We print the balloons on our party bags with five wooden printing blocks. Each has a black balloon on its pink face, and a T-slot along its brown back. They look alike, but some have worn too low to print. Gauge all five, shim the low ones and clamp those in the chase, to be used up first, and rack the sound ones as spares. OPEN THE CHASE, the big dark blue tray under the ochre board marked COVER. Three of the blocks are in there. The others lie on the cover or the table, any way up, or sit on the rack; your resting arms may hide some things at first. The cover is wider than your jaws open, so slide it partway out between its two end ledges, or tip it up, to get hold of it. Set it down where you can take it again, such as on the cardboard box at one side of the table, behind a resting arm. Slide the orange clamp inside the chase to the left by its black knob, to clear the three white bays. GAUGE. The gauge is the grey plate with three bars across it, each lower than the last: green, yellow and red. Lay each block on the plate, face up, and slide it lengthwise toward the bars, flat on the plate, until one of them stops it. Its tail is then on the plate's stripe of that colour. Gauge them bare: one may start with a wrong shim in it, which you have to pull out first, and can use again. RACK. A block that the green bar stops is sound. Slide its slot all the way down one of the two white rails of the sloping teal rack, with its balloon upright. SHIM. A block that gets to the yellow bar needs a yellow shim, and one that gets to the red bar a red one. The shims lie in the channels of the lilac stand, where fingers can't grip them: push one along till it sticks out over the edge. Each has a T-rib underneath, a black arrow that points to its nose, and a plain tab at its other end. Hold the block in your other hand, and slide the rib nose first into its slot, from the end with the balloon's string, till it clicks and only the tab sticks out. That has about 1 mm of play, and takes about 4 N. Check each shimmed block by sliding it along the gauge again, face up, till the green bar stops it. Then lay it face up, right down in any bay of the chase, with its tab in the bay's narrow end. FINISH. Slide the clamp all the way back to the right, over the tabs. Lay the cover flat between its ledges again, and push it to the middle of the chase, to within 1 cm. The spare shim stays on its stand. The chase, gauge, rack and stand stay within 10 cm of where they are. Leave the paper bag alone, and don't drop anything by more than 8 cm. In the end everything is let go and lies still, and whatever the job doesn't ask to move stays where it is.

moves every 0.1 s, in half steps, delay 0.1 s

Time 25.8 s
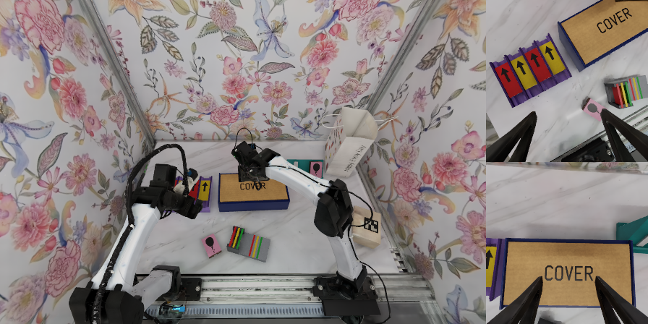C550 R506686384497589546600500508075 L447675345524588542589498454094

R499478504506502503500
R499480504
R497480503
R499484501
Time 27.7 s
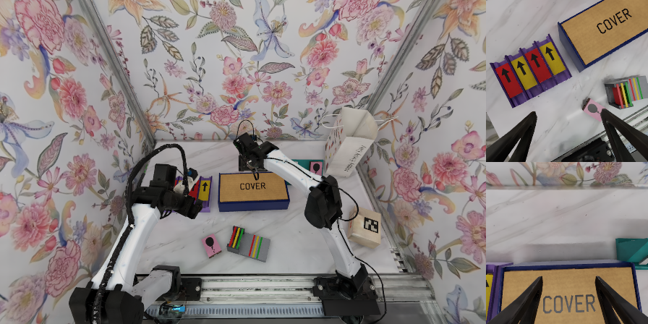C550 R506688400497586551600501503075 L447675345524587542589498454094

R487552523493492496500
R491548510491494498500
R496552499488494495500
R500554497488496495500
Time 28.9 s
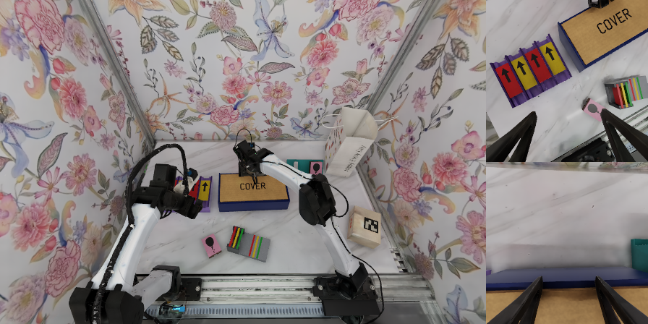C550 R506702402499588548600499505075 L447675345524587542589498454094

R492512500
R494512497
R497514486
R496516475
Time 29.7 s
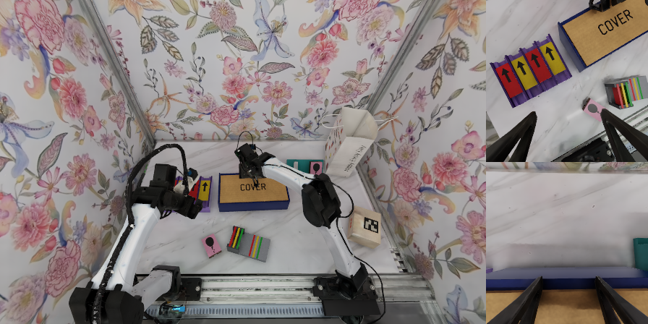C550 R506703400496586551600501505075 L447675345524588542589498454094

R499520448494500497500
R504520455494502497500
R504520466494502497500
R505520474493502496500
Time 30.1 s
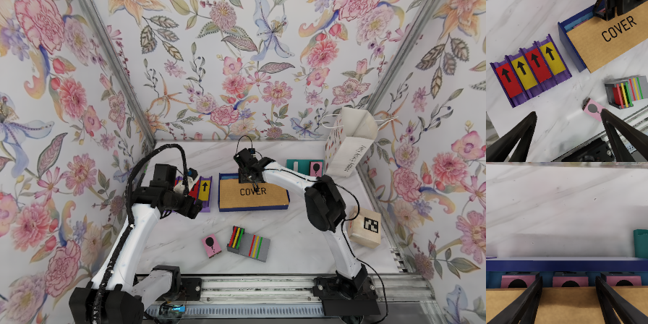C550 R505702394496586551600501506075 L447675345524588542589498454094

R505520477493502496500
R505522477491502498500
R503520479491502498500
R503522479493502496500
R503520479493500496500
R505520480491500498500
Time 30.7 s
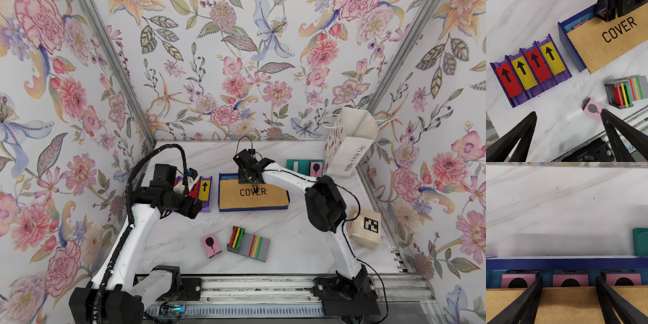C550 R505702393496585552600501505075 L447675345524588542589498454094

R504518484491498498500
R505518488491498498500
R504518490491498498500
R504518490493498499500
R503516479494498497500
R504516469494498497500
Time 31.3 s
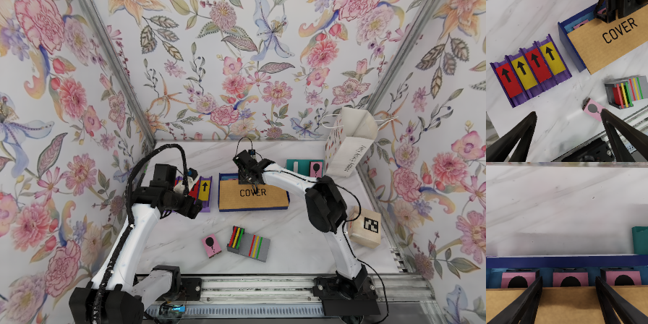C550 R505702393497585552600501505075 L447675345524588542589498454094

R504516466494500497500
R503516467494500497500
R503516479494500497500
R502516486494498497500
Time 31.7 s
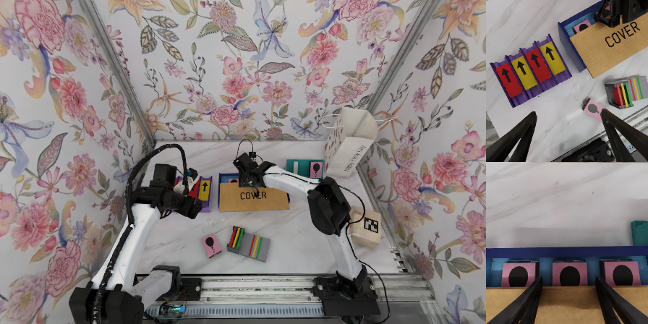C550 R506702389496586552600501505075 L447675345524588542589498454094

R502516491494498497500
R502516491496498496500
R502516491496498496500
R502516491494498497500
R502516491494498497500
R502516491496498496500
R502500491496498496500
R502486491496498496500
R502466491494498497500
R501446493
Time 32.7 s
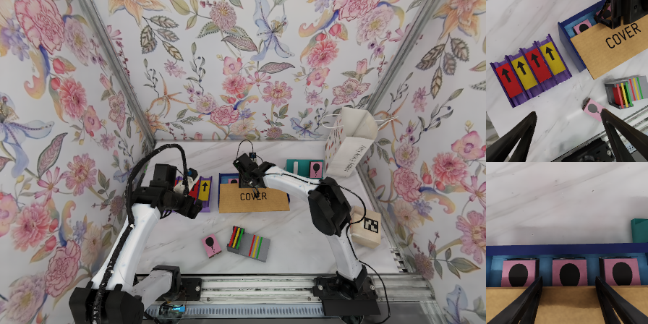C550 R506702387497587550600501505075 L447675345524588542589498454094

R499438501
R495430514507500501500
R491432513521486498464
R486436509531474493464
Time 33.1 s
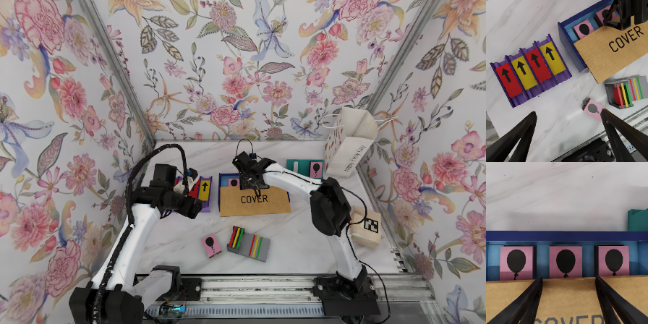C550 R507700383500591542600498506067 L447675345524588542589498454094

R486436495542452484481
R480422495554438479500
R479416494563428473500
R476412500567426472500
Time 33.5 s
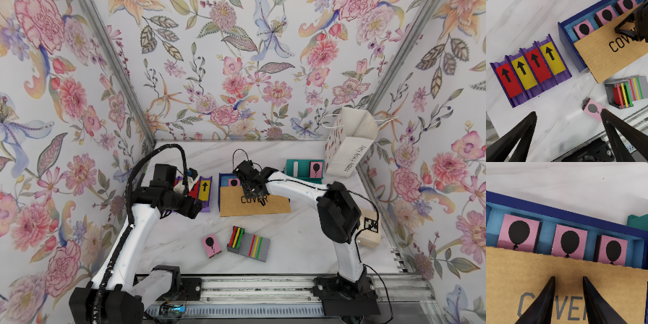C550 R508701373499589546595486529040 L447675345524588542589498454094

R475406501571428470500
R475404501574430470500
R476400497576432467500
R477398495579436467500
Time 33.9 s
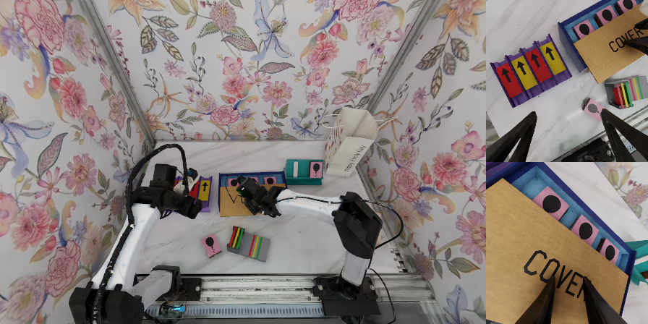C550 R509699363493580560571462559040 L447675345524588542589498454094

R480396492581440466500
R481394488581444466500
R487398482582448464500
R491402478582452464500
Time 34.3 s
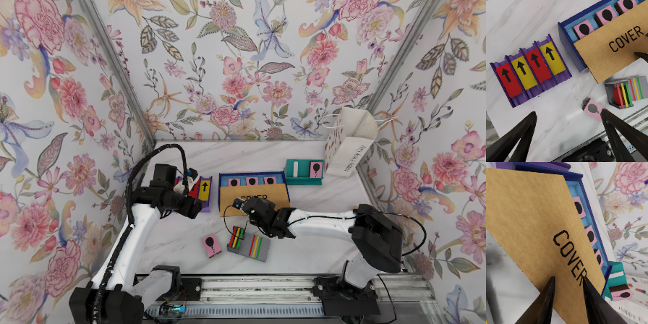C550 R510698354485566573533433567040 L447675345524588542589498454094

R495418476581458466500
R495430476581464468500
R490444496565478486500
R484450515550492502500
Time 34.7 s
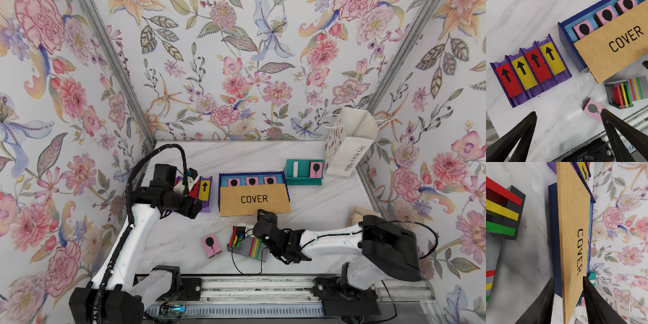C550 R513700344476551583493414551040 L447675345524588542589498454094

R476446532536504517500
R477454531529508521500
R483464528526510522500
R485470525526510522500
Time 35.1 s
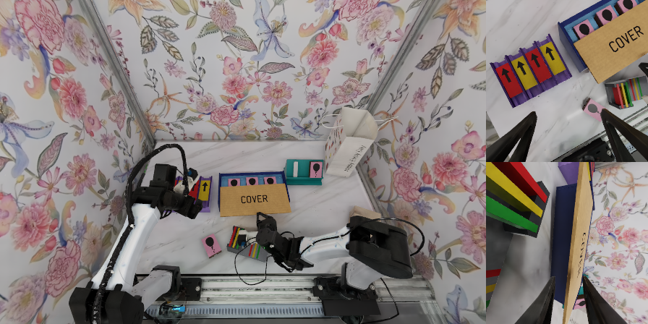C550 R512702343473543586487410541040 L447675345524588542589498454094

R487472523526510522500
R485466522526508522500
R483452522525508523500
R483442522524510525500
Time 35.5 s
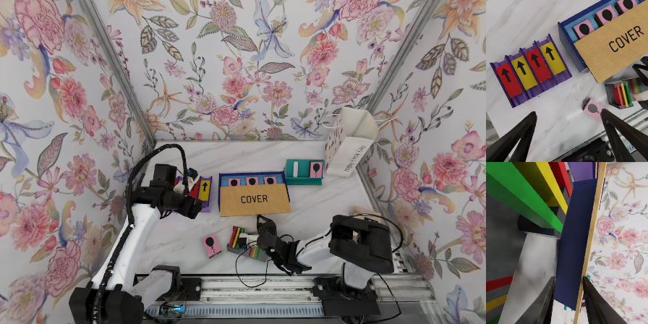C550 R512708343473540587486409538040 L447675345524588542589498454094

R477442536521510525500
R477450549518510522500
R474460566516510518500
R465458579516508521500
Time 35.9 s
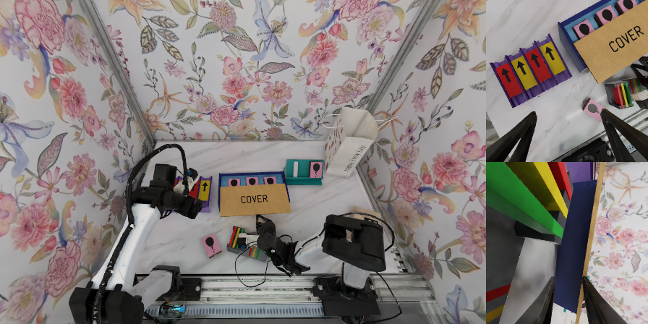C550 R512709345473538588487407536040 L447675345524588542589498454094

R462452574516506521500
R464454562516504521500
R469452545516504518500
R472452539516504515500
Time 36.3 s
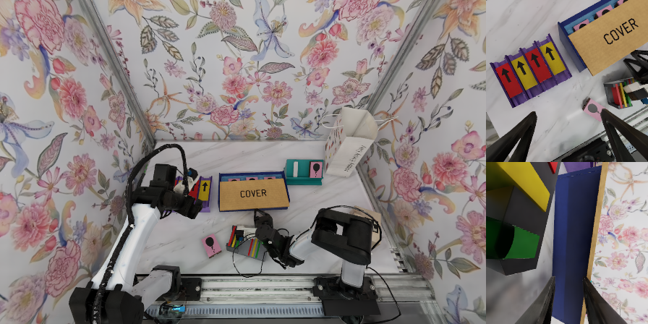C550 R510710352473537589490407536040 L447675345524588542589498454094

R477450533516506515500
R479450532515506514500
R480452531515506514500
R480452531515506514500
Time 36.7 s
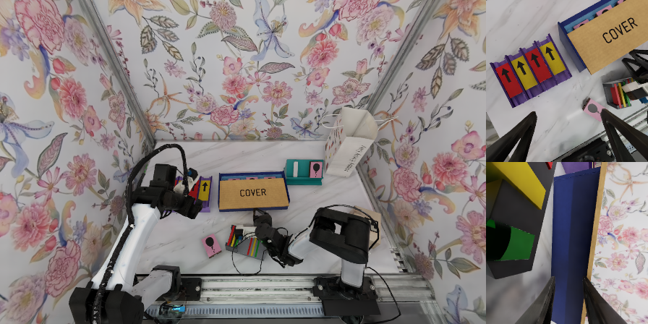C550 R509709352472537589490407535040 L447675345524588542589498454094

R483452530515506514500
R488456525515506514500
R492462517512506514500
R496474510509504511500
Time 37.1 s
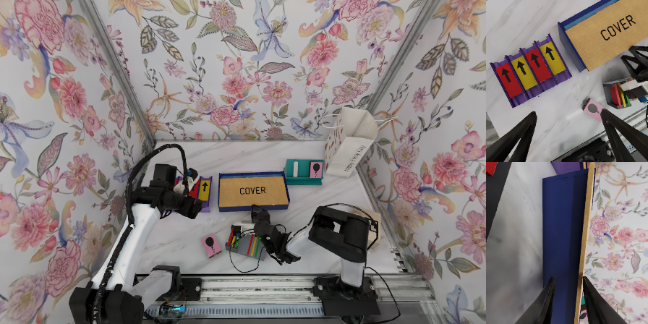C550 R507706355472533590492406532040 L446675345524588542589498454094

R500482506505504507500
R500492503
R501496501
hold
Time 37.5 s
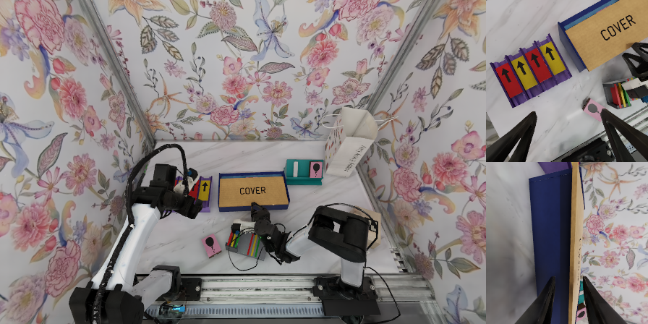C550 R506704356473529592496405529040 L446675345524588542589498454094

hold
hold
R499500499500500500474
R500500500500500500474
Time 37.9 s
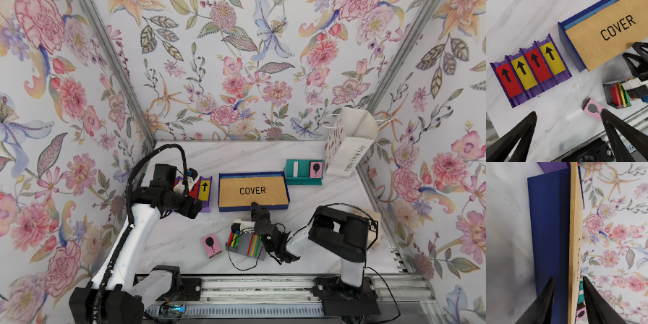C550 R506704356473529592496404529034 L446675345524588542589498454094

R499500499500500500486
hold
hold
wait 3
R501494501500500500486
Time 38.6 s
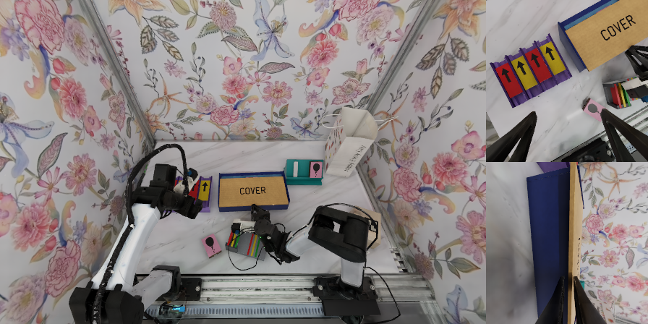C550 R506703357473529592496404529014 L446675345524588542589498454094

R500486503500500500486
R500478503
R501468501
R500456503
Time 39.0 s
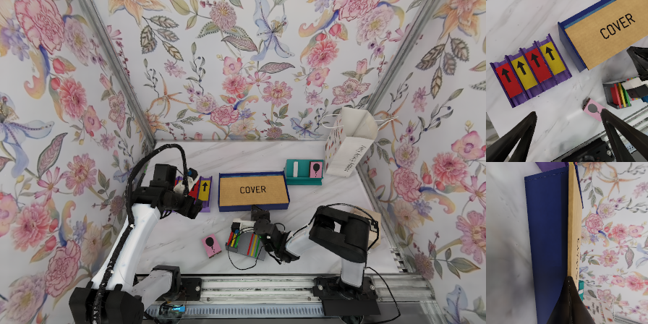C550 R506702357473529592496404529000 L446675345524588542589498454094

R499456504
R500470503
R501482501
R503492500497496497500
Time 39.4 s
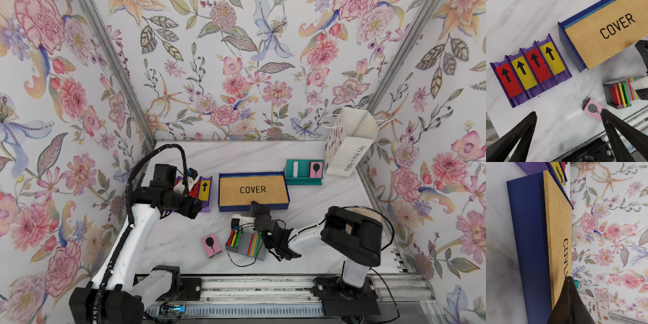C550 R506696358473528592498404528000 L446675345524588542589498454094

R501492501
R500494500
R499492499
R497492497
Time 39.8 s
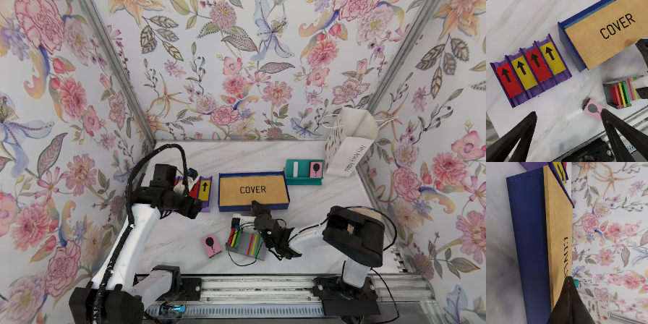C550 R506696358474529592497404529000 L446675345524588542589498454094

R497492497
R499474499
R499460499
R500442500
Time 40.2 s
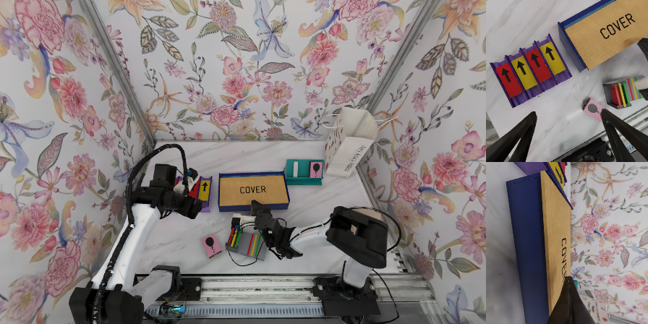C550 R506693358472529592498404529000 L446675345524588542589498454094

R497432500
R500446500
R501464499497500492500
R501492499497500489500
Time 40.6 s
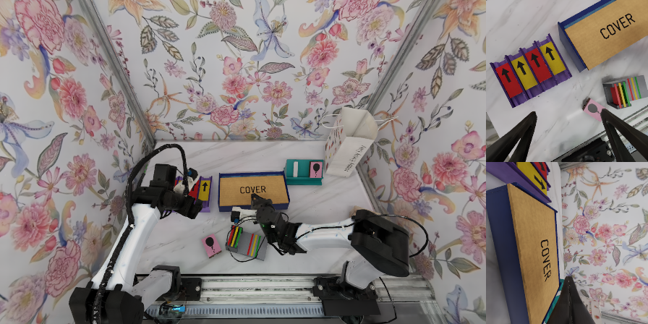C550 R506681358471526592501404528000 L446675345524588542589498454094

R501508499497500489500
R501510499497500492500
R501506499
hold
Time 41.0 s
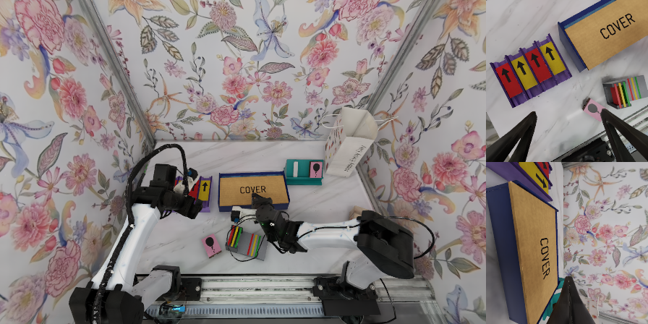C550 R506681358472529592498404529000 L446675345524588542589498454094

hold
R497498500
R497498500
R499498501
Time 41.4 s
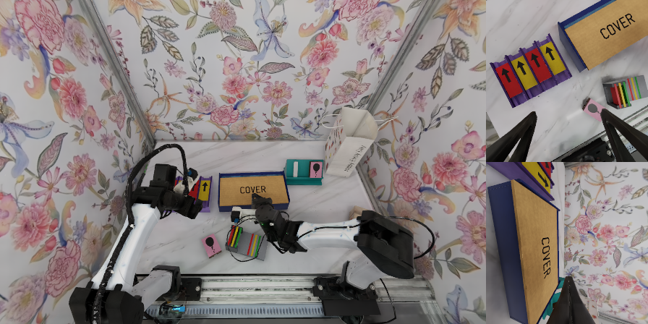C550 R506681358472530591497405530000 L446675345524588542589498454094

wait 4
R497506519489508512540
R492510536477514525540
R487520561458528543540
R485540576444536555537
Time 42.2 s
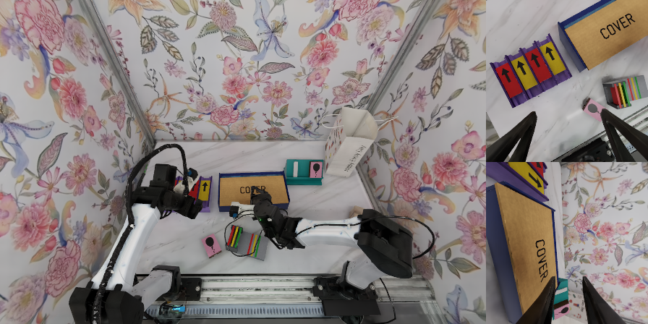C550 R505678362474531592505406533043 L446675345524588542589498454094

R488558576433542561529
R493570570429546562511
R500574562426552562500
R502574557427558561500
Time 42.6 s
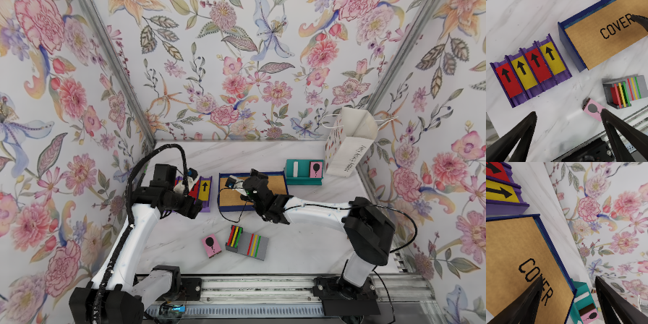C550 R502679377481546586541424550075 L446675345524588542589498454094

R508576551429564560500
R513578545429568557500
R520580540431572554500
R524580536433576552500
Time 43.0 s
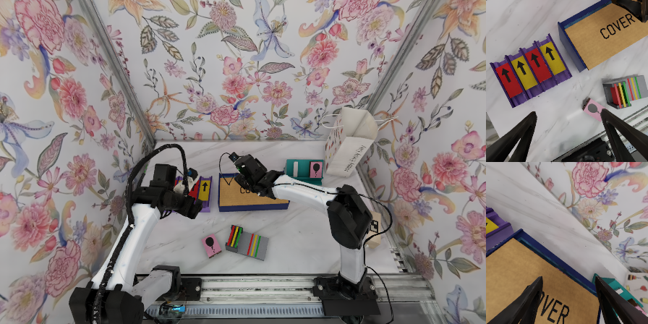C550 R500682390487565575576458549075 L446675345524588542589498454094

R525582529437576545500
R525582520441574541500
R524578506449564529500
R524574495456552522500
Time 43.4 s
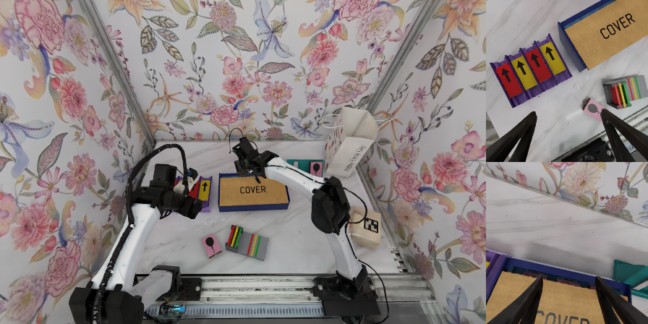C550 R501686400492578562596490524075 L446675345524588542589498454094

R521562484465534511500
R518550481475522504500
R513542482482512499500
R509538487487508499500
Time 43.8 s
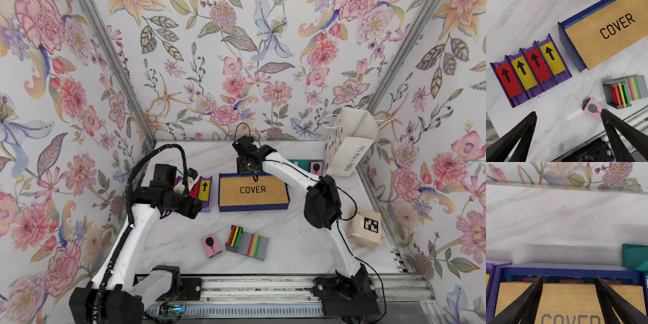C550 R503690400495585553600501509075 L446675345524588542589498454094

R507550490489506498500
R508562488490504496500
R509576487491502495500
R507584487493502496500
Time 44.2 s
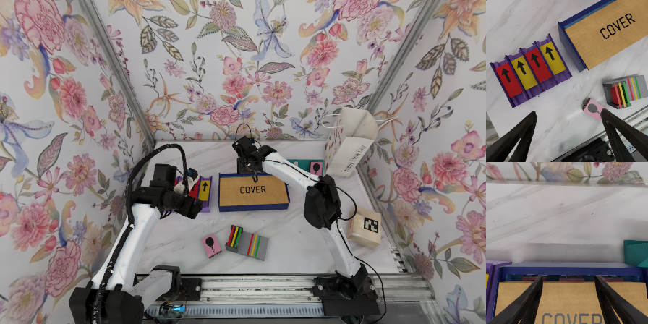C550 R504693399496586551600501507075 L446675345524588542589498454094

R501566493
R496546499
R494530500
R497522500
